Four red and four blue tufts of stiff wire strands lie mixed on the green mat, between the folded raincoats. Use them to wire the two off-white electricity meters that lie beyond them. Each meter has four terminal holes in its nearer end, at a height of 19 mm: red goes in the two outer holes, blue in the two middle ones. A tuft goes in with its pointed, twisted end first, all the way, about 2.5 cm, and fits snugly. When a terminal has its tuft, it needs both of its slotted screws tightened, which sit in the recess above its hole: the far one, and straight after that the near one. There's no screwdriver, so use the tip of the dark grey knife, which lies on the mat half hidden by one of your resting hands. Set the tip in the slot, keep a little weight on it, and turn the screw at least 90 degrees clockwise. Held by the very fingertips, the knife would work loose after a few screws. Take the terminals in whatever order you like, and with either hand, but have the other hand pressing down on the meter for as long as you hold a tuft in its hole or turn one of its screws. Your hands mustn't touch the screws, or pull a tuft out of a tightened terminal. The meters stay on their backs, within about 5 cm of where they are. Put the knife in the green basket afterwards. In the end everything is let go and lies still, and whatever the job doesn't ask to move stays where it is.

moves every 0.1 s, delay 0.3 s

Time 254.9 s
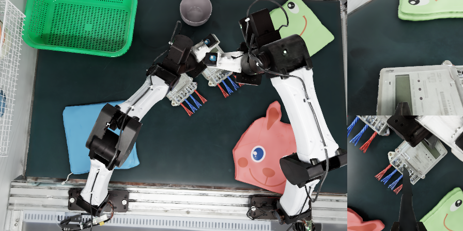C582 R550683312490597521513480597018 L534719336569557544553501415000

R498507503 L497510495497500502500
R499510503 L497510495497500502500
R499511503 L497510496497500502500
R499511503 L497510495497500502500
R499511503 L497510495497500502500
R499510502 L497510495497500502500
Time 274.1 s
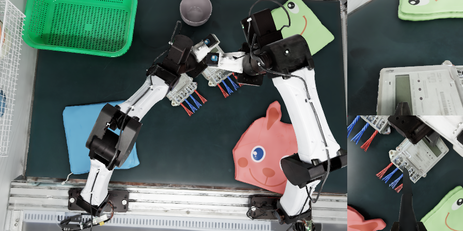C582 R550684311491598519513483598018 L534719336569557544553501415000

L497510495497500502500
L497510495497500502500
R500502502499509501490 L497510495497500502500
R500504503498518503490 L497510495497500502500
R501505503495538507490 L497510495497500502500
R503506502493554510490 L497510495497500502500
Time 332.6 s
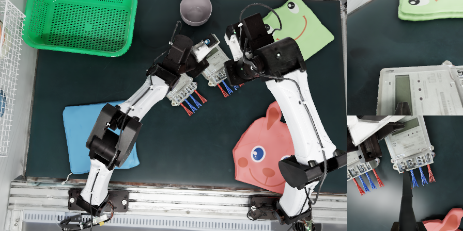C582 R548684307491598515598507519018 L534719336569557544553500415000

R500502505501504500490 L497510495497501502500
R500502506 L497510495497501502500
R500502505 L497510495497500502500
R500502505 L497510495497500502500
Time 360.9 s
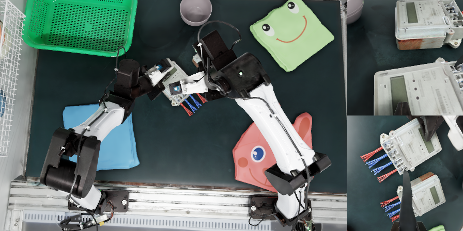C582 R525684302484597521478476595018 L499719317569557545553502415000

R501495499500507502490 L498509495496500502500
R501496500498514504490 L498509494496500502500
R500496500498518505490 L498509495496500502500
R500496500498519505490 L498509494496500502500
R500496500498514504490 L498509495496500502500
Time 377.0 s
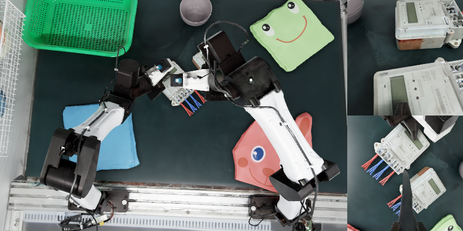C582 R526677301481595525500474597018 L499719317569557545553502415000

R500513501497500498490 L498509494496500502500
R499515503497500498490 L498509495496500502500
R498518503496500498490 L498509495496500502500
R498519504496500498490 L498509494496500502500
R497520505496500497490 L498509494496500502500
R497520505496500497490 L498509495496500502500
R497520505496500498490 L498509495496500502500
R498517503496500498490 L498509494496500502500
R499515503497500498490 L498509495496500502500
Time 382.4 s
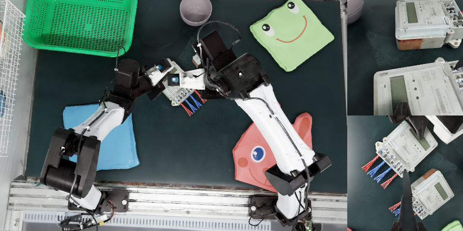C582 R524684302483596521499479598018 L499719317569557545553501415000

R505481493503500501490 L498509495496500502500
R504483496503500501490 L498509495496500502500
R503486497 L498509494496500502500
R503489498502500500490 L498509494496500502500
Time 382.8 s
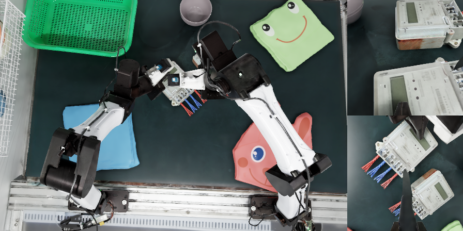C582 R524684302483596521498479598018 L499719317569557545553501415000

R502491498 L498509495496500502500
R502493499 L498509495496500502500
R502494499501500500490 L498509495496500502500
R502495500 L498509494496500502500
R501495500 L498509494496500502500
R501495499 L498509494496500502500
R501495499 L498509495496500502500
R501495499 L498509495496500502500
R501495499 L498509495496500502500
R501495499 L498509494496500502500
R501495500 L498509494496500502500
R501495500 L498509495496500502500
R501495500 L498509495496500502500
R500496500 L498509495496500502500
R500496501 L498509494496500502500
R500496501 L498509494496500502500
R500496502 L498509494496500502500
R500497501 L498509495496500502500
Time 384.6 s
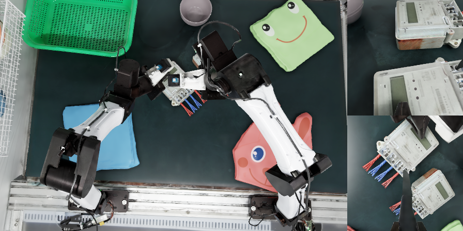C582 R525684302483596521498479598018 L499719317569557545553501415000

R500498501 L498509495496500502500
L498509495496500502500
L498509494496500502500
R501500500504479494490 L498509495496500502500
R501500500508458489490 L498509494496500502500
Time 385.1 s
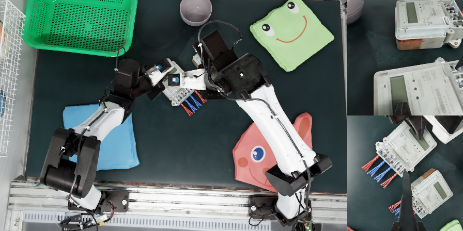C582 R525683302483596521497478597018 L499719317569557545553501415000

R501500500507462490490 L498509495496500502500
R501502500504475493490 L498509494496500502500
R501504500502487496490 L498509495496500502500
R500505500500493497490 L498509495496500502500
R500506500500496498490 L498509495496500502500
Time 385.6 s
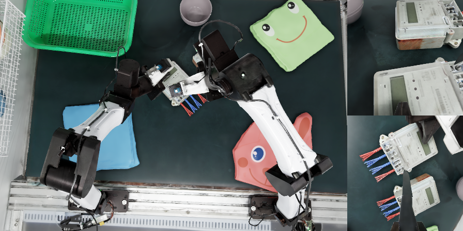C582 R525682302483596523468473591018 L499719317569557545553501415000

R500506500 L498509495496500502500
R500505500 L498509494496500502500
R500505500 L498509495496500502500
R500504500 L498509495496500502500
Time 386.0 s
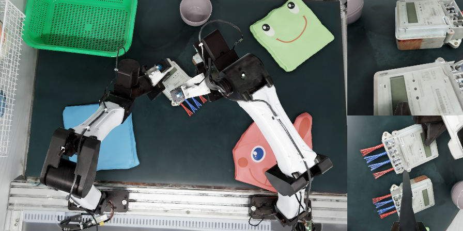C582 R525682302483596523462472588018 L499719317569557545553501415000

R500504500 L498509494496500502500
R500502500 L498509494496500502500
L498509494496500502500
L498509495496500502500
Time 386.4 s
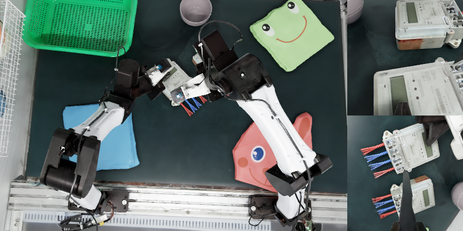C582 R525683302484596522461473588018 L499719317569557545553501415000

L498509495496500502500
R500500500496518505490 L498509495496500502500
R500500500493535509490 L498509495496500502500
R499504501493532507490 L498509494496500502500
R498508502494522504490 L498509494496500502500
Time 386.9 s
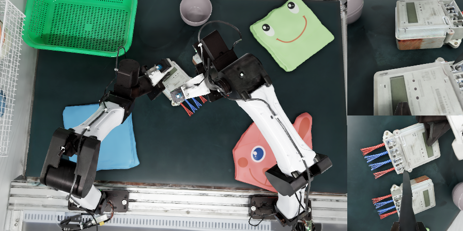C582 R525683302484596522463473589018 L499719317569557545553501415000

R498506502496512502490 L498509494496500502500
R499503502498507501490 L498509495496500502500
R499503501498505501490 L498509495496500502500
R499503500498503500490 L498509495496500502500
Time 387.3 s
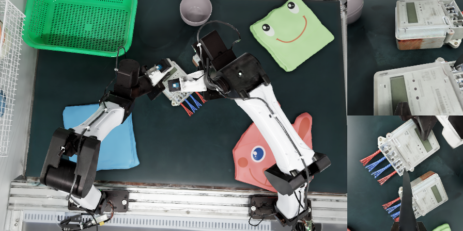C582 R525684303484596521487477596018 L499719317569557545553501415000

R499503500 L498509495496500502500
R499503500 L498509495496500502500
R500503500 L498509495496500502500
R500503500 L498509494496500502500
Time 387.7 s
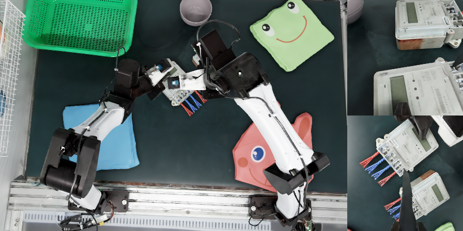C582 R524684303484596521490477597018 L499719317569557545553501415000

R500503500 L498509494496500502500
R500503499 L498509494496500502500
R500503499 L498509495496500502500
R500503499 L498509495496500502500
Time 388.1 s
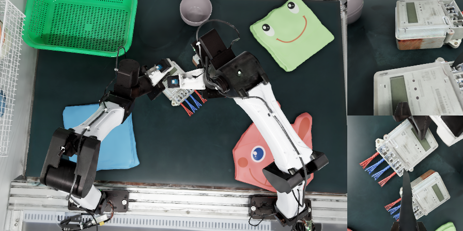C582 R524684303484597521491478597018 L499719317569557545553501415000

R500503500 L498509495496500502500
R500503498501492498490 L498509494496500502500
R499502497502484497490 L498509494496500502500
R499502497503479495490 L498509495496500502500
R498502496504477495490 L498509495496500502500
R499502497500496499490 L498509495496500502500
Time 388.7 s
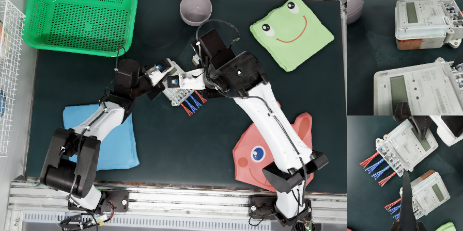C582 R524684303484597521488477597018 L499719317569557545553501415000

R499502498497515503490 L498509495496500502500
R499502499496517504490 L498509495496500502500
R499502498497513503490 L498509495496500502500
R499500498499506501490 L498509494496500502500
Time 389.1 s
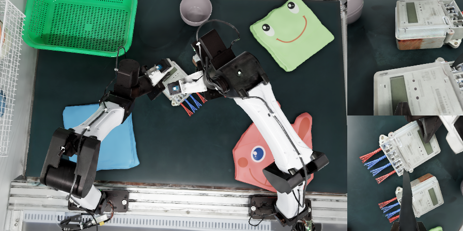C582 R524684303484597521480476595018 L499719317569557545553501415000

R499500498499503501490 L498509494496500502500
R499500498 L498509495496500502500
R499500498 L498509495496500502500
R499500498 L498509494496500502500
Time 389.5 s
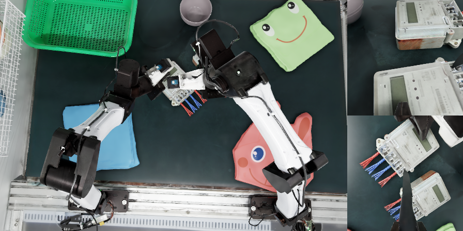C582 R524685303484597520491478597018 L499719317569557545553501415000

R499500498 L498509494496500502500
R499500498 L498509495496500502500
R500500498 L498509495496500502500
R499500498 L498509495496500502500
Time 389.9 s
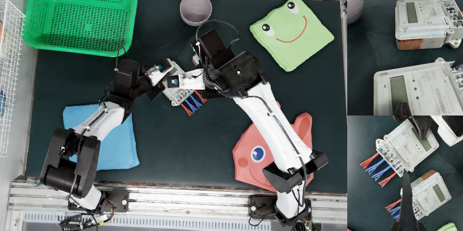C582 R524685303484597520492478597018 L499719317569557545553501415000

R499500498 L498509494496500502500
R499500498 L498509494496500502500
R500502500498508502490 L498509494496500502500
R501504502496517503490 L498509495496500502500
R503505504492538508490 L498509495496500502500
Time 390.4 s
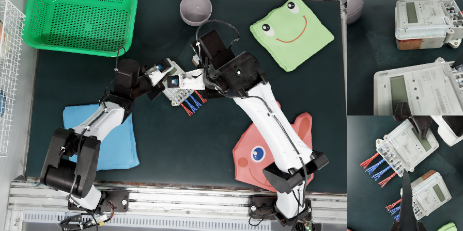C582 R524685303484597520492478597018 L499719317569557545553501415000

R504505506489555512490 L498509495496500502500
R506505506487569515490 L498509495496500502500
R506505505485576516490 L498509494496500502500
R507506504484580517490 L498509494496500502500
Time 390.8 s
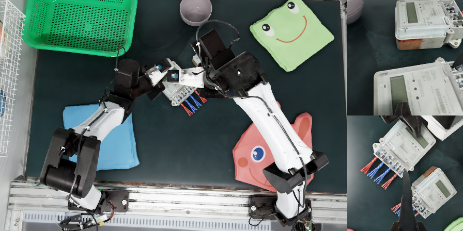C582 R525685303485597521519482597018 L499719317569557545553501415000

R507506503484582518490 L498509495496500502500
R507506502483583518490 L498509495496500502500
R507507500483583517490 L498509495496500502500
R506507499483583517490 L498509494496500502500
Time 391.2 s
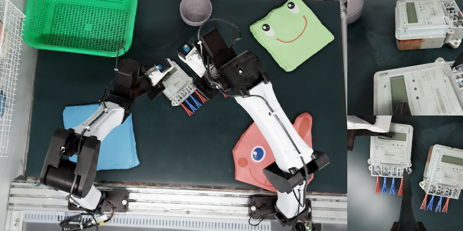C582 R526685304484597520580501559018 L499719317569557545553501415000

R506507498483583517490 L498509495496500502500
R505507496483582517490 L498509495496500502500
R504507495483582516490 L498509494496500502500
R503506495484581516490 L498509494496500502500
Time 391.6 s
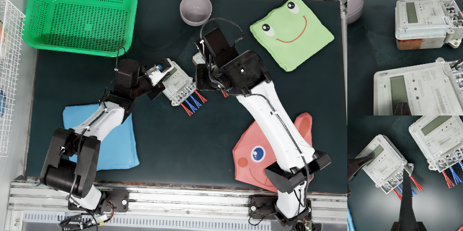C582 R527685304484597519597519484018 L499719317569557545553501415000

R502506496484580515490 L498509494496500502500
R501506496487565512490 L498509495496500502500
R501505497490551509490 L498509495496500502500
R500505498493532506490 L498509495496500502500
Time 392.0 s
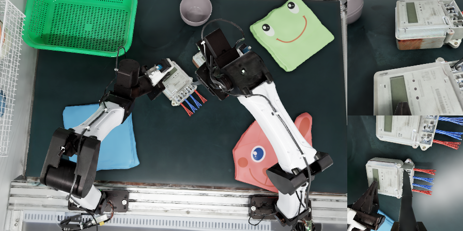C582 R528686302484597519553525419018 L499719317569557545553501415000

R500505499496518503490 L498509494496500502500
R501505499497509501490 L498509494496500502500
R500505500498504500490 L498509495496500502500
R500505500 L498509495496500502500
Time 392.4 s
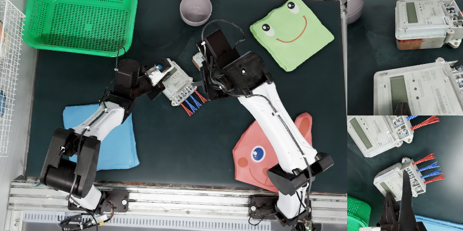C582 R528686302483597518513521403018 L499719317569557545553501415000

R500505500 L498509495496500502500
R501505500 L498509495496500502500
R500505500 L498509494496500502500
R500505500 L498509494496500502500
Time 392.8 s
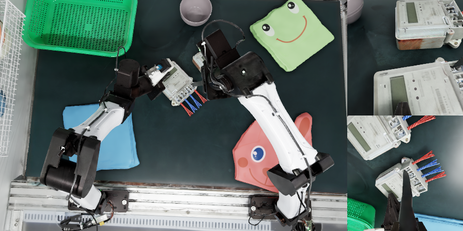C582 R528686302483597518510520403018 L499719317569557545553501415000

R500505500 L498509494496500502500
R501505500 L498509495496500502500
R501505500 L498509494496500502500
R500505500 L498509494496500502500
R503487495502500501490 L498509495496500502500
R506470491506500503490 L498509495496500502500
R506471491506500503490 L498509495496500502500
R506472492505500503490 L498509495496500502500
R506472493505500502490 L498509495496500502500
R505471493505499502490 L498509495496500502500
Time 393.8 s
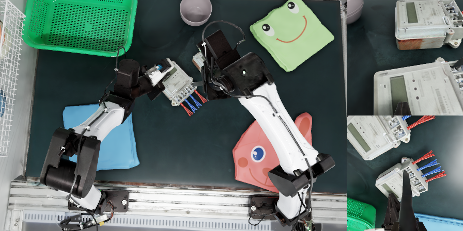C582 R528686301482597519510521403018 L499719317569557545553501415000

R506472493506493501490 L498509494496500502500
R506471493507486499490 L498509494496500502500
R507472494511467494490 L498509495496500502500
R506475497514451491490 L498509495496500502500
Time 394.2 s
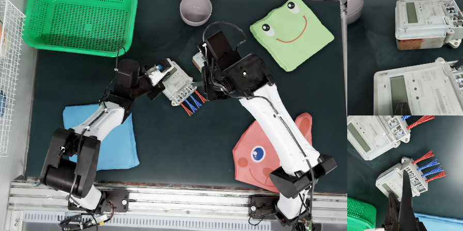C582 R528686301482597519510521403018 L499719317569557545553501415000

R504477503518435487490 L498509494496500502500
R504478506521425485490 L498509494496500502500
R503478507523419484490 L498509495496500502500
R502479508524415483490 L498509495496500502500
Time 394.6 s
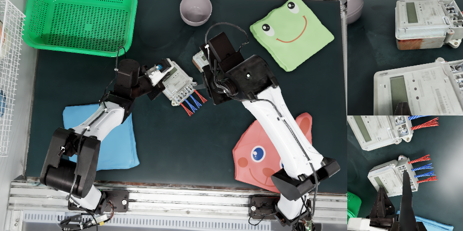C582 R529684299482597517554524419018 L499719317569557545553501415000

R500479508524413483490 L498509494496500502500
R500479507524413482490 L498509494496500502500
R499480507524412482490 L498509495496500502500
R497480507524411482490 L498509495496500502500
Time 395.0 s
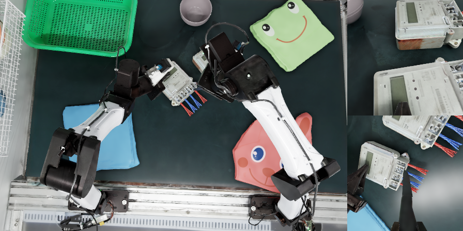C582 R529684299483597516595521476018 L499719317569557545553501415000

R496481506524411482490 L498509495496500502500
R495483505523410482490 L498509494496500502500
R495485503522414483490 L498509495496500502500
R495486503521419484490 L498509495496500502500
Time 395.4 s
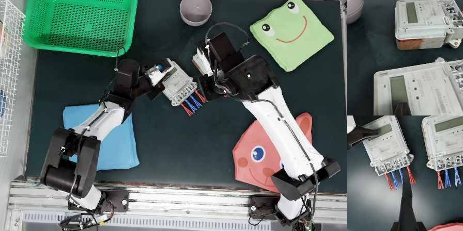C582 R529683299484597516583504556018 L499719317569557545553501415000

R496487504518436488490 L498509495496500502500
R497487505515451491490 L498509495496500502500
R498490507511469494490 L498509495496500502500
R497493509508482497490 L498509495496500502500
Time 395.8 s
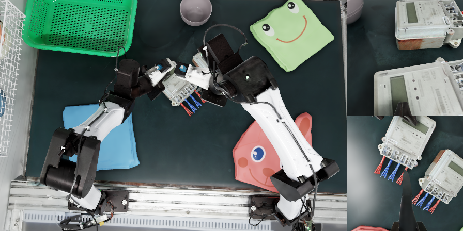C582 R528683298484597517514485598018 L499719317569557545553501415000

R496496511506490499490 L498509494496500502500
R496498512505494499490 L498509494496500502500
R496498511505496500490 L498509494496500502500
R496497511505497500490 L498509495496500502500
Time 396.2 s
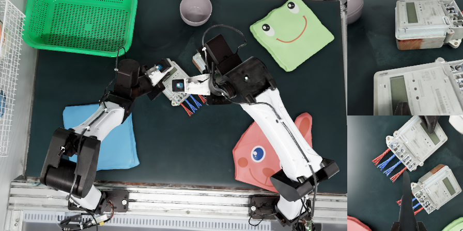C582 R527683298485597517495482598018 L499719317569557545553501415000

R497494510505498501490 L498509495496500502500
R497494510505498501490 L498509494496500502500
R497494510505498501490 L498509494496500502500
R497493510505498501490 L498509494496500502500
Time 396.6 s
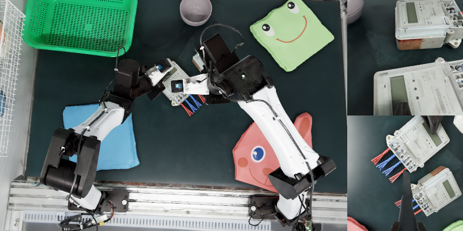C582 R527685298485598516493483598018 L499719317569557545553501415000

R497493510505498501490 L498509495496500502500
R497493510505499501490 L498509495496500502500
R497493508505499501490 L498509495496500502500
R499495506503499500490 L498509495496500502500
R499497503 L498509495496500502500
R500499502 L498509495496500502500
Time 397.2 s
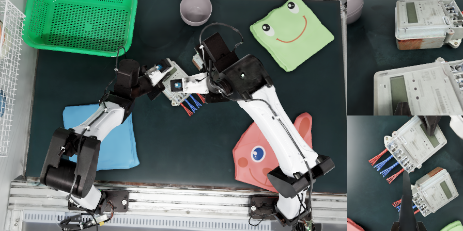C582 R526684300485597519492480598018 L499719317569557545553501415000

R501501499 L498509494496500502500
R501501498 L498509494496500502500
R501501498 L498509495496500502500
R501501498 L498509495496500502500
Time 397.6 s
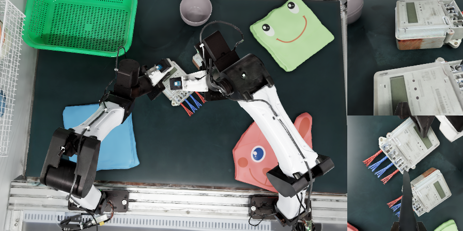C582 R526683301484597521491478597018 L499719317569557545553501415000

L498509495496500502500
L498509494496500502500
L498509494496500502500
R499501500499508502490 L498509495496500502500
R499501501498515504490 L498509495496500502500
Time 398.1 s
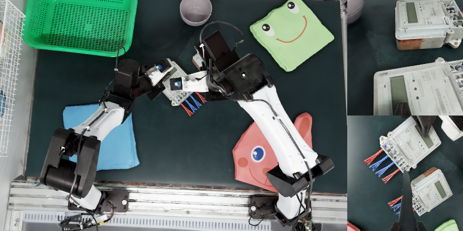C582 R526683301485597520492479597018 L499719317569557545553501415000

R498505502497514503490 L498509495496500502500
R498509503497510502490 L498509494496500502500
R498508503498506501490 L498509495496500502500
R498506502499504501490 L498509494496500502500
R498502502500503501490 L498509495496500502500
